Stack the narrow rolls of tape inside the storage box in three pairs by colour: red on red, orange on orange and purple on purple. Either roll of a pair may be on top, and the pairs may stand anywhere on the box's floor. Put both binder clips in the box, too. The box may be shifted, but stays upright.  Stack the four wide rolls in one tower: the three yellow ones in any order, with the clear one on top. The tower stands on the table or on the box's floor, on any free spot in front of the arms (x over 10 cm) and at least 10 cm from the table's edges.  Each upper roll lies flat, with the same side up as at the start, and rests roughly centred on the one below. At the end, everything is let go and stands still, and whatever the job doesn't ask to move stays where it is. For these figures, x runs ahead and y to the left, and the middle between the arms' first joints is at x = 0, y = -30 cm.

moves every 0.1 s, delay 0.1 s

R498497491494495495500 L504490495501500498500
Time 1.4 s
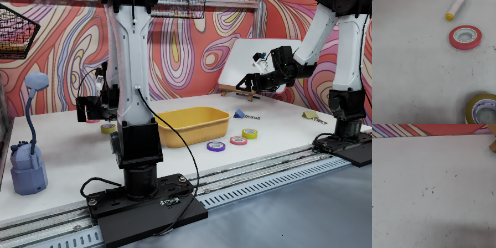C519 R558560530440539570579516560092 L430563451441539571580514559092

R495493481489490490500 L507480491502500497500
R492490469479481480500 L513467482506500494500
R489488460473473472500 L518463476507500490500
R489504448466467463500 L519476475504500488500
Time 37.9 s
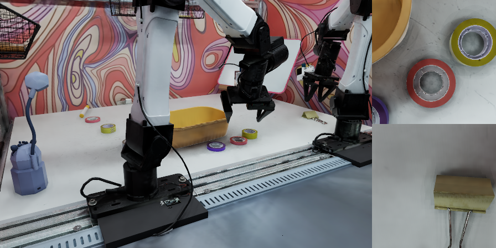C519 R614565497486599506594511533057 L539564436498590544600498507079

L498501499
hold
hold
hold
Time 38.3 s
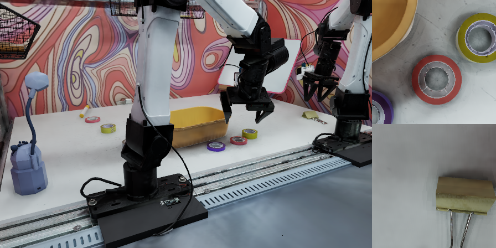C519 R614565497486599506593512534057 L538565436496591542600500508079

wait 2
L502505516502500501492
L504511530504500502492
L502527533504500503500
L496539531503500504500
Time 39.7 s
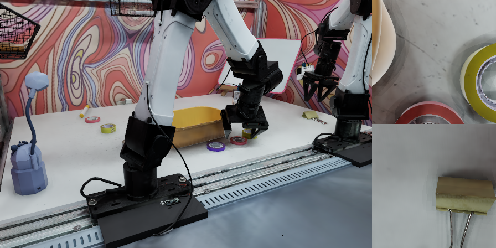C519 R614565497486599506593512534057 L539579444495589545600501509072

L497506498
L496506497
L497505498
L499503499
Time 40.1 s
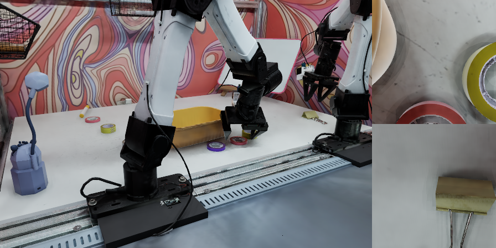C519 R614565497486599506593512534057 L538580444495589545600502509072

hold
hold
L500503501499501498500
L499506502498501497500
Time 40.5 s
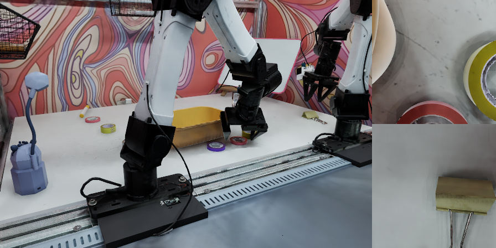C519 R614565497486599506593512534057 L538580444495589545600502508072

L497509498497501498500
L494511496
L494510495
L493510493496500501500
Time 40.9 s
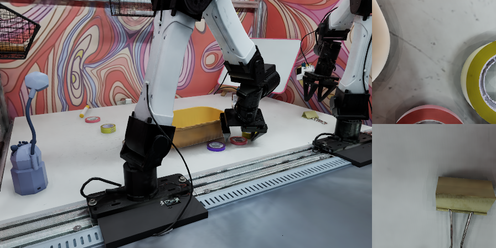C519 R614565497486599506593512534057 L539581445498589546600499506072

L494509493495499501500
L494510492495499501500
L494510492495499501500
L493510492495499501500
L493510493495499501500
L493509493495499501500
L493509493495499501473
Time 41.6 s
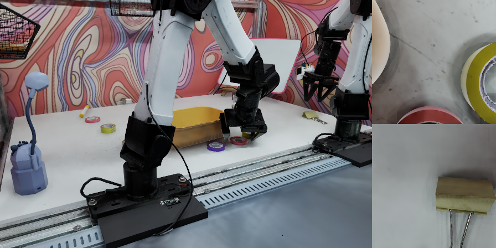C519 R614565497486599506593512534057 L539581445498589546600499506072

L493509493495499502473
L495509492495500501485
L496509492496500501494
L496509492496500501494
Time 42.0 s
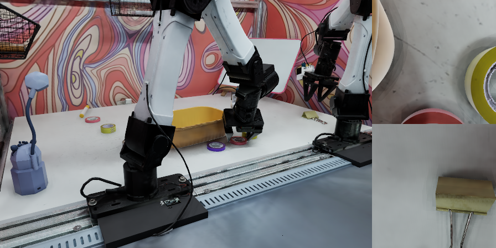C519 R614565497486599506593512534057 L538581445497588546600499507051

L495509492495500501494
L499490494496500501504
L504472496497500501500
L504450497
L505431499
L503421502503503498500
L499420502504507498500
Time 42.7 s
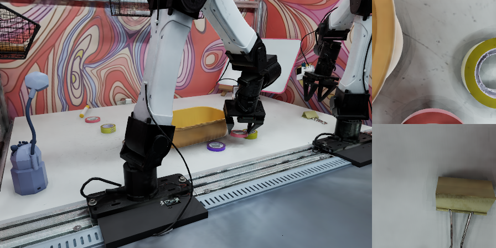C519 R614565497486599506593512534057 L538572444496591542600502506051

L484437503503524499500
L472450506502540500500
L463464511503553500500
L466472511504562499500
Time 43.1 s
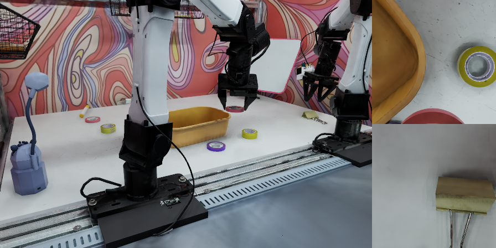C519 R614565497486599506593512534057 L532556446506591541599500486051

L475483510506569497500
L481488510507573495500
L482488509508575494500
L482487508507576493500
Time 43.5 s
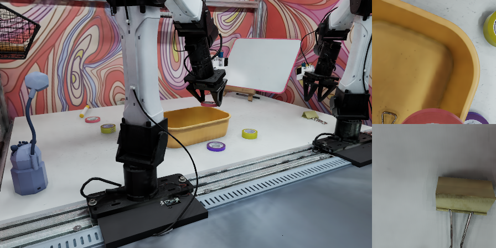C519 R614565497486599506593512534057 L516555450527592529577497436051

L479484510507576492500
L474481508507575491500
L476481501506564491500
L480482496504553492500
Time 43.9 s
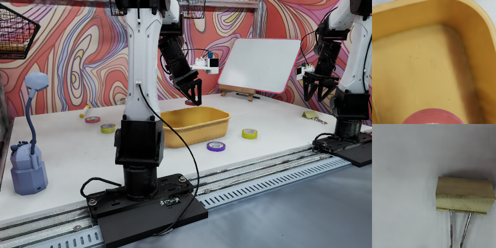C519 R614565497486599506593512534057 L505556457543590507525496403051

L492484488503536493500
L502484485502523494500
L507484486501513495500
L507484493501507496500
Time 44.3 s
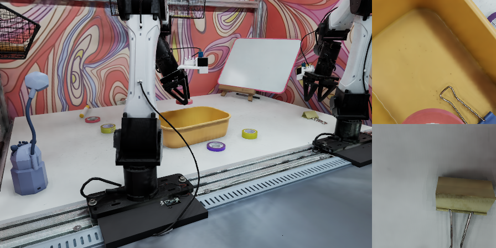C519 R614565497486599506593512534057 L500555457546589493491497400051

L507485497502504496500
L507485499502502496500
L505487500502501497500
L504490500
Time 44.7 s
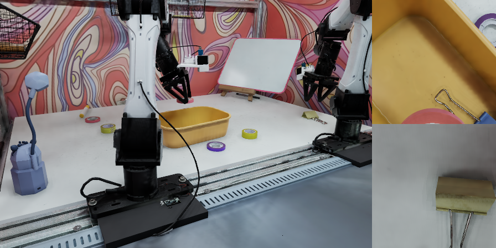C519 R614565497486599506593512534057 L500554456548587491487497401051

L502493500
L501495500
L500496500
L500496500
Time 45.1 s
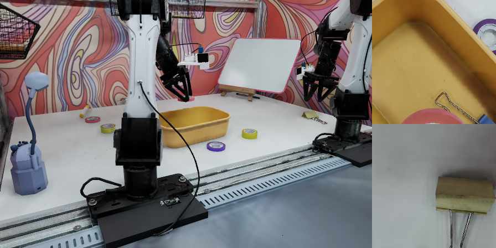C519 R614565497486599506593512534057 L501552456549587491486497401051

L499497500
hold
hold
hold
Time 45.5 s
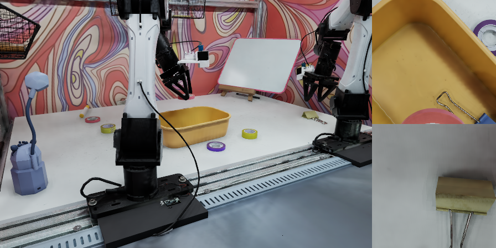C519 R614565497486599506593512534057 L501551456549587493486499401051

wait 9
L505510503500499502500
L510519507500497504500
L520531507499496505500
L527539508499495506500
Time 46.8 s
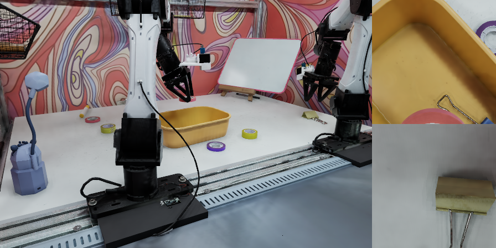C519 R614565497486599506593512534057 L503554456548587493487499401051

L530549505499495506500
L530556504500495506500
L521556503502495504500
L512551505504496503500
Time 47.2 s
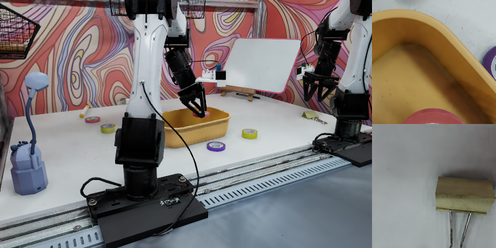C519 R614565497486599506593512534057 L514566453545589491488496401051

L504539509505496502500
L500531512506497501500
L498521510505497500500
L497516506503497499500
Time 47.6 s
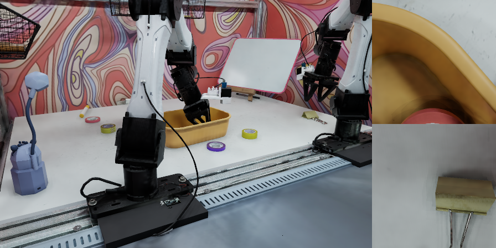C519 R614565497486599506593512534057 L516577452544590495490499401051

L497511505
L497507505
L498505505
L498505504
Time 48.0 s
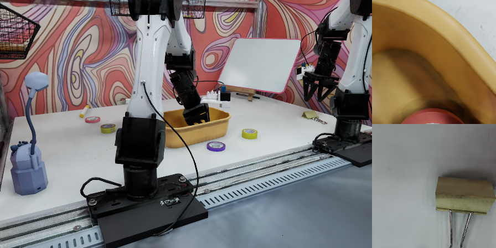C519 R614565497486599506593512534057 L516579453545589497491501400051

L498505503
L498505502
L498505502
L499505500
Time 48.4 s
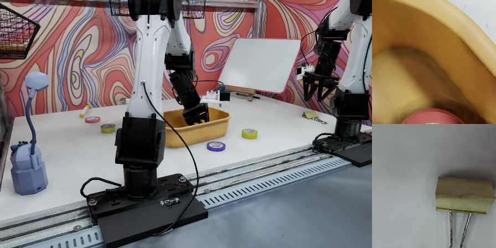C519 R614565497486599506593512534057 L516579454545589498492502400051

L500504500
hold
hold
hold
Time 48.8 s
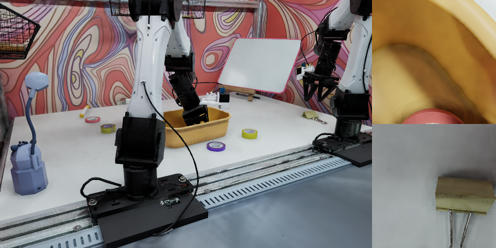C519 R614565497486599506593512534057 L515580454545589497492501400051

hold
L500499500500500500514
L500499500500500500508
hold
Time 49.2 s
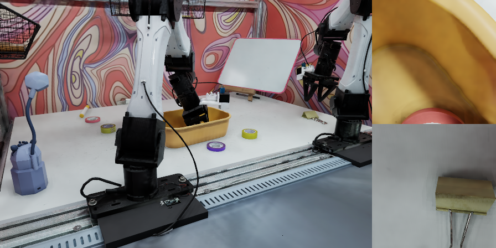C519 R614565497486599506593512534057 L515580454545589497492501400058

hold
hold
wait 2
L500485501
L500471502
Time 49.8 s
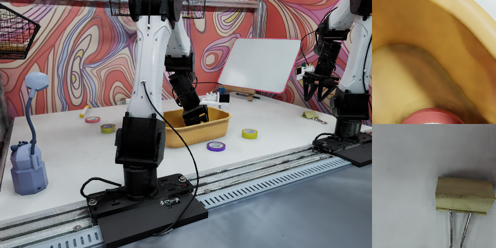C519 R614565497486599506593512534057 L515580454545589497492501400059

L499459502500498500500
L497452502501497500500
L481450501501489501500
L465451502501481502500
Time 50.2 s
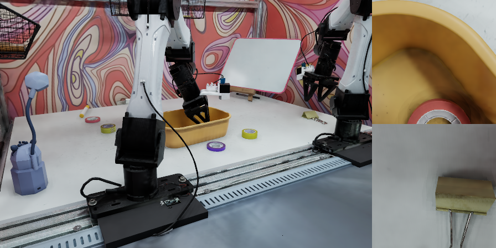C519 R614565497486599506593512534057 L515572455545589498494500400059

L444457509500470503500
L433462516499462504500
L426470522498454506520
L424475525497450507520
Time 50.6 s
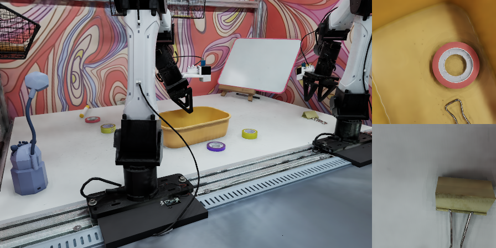C519 R614565497486599506593512534057 L498561459543590511526499403063

L424484527497446507511
L422490529497443507500
L420494531497441507500
L418496534497440507500
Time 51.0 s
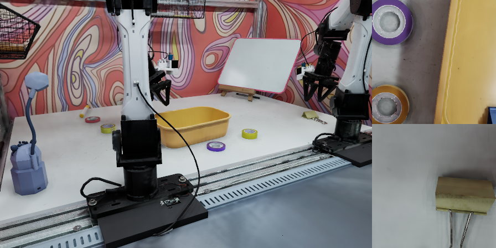C519 R614565497486599506593512534057 L475557465529593524572496431078

L416501536496439506500
L415505535496440505500
L415508533496442504500
L416509530496444504500
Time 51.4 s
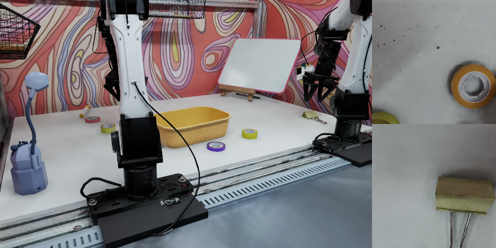C519 R614565497486599506593512534057 L450559475509595530598496483078

L422510525496451503500
L429511520495457503500
L446509512495468503500
L460507506496477502500
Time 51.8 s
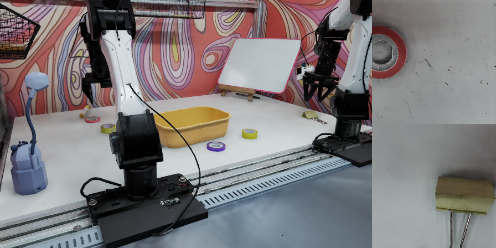C519 R614565497486599506593512534057 L426563486495596528595496530078

L478503498496486502500
L488499497497492503500
L493497497498496504500
L493497499499497504500
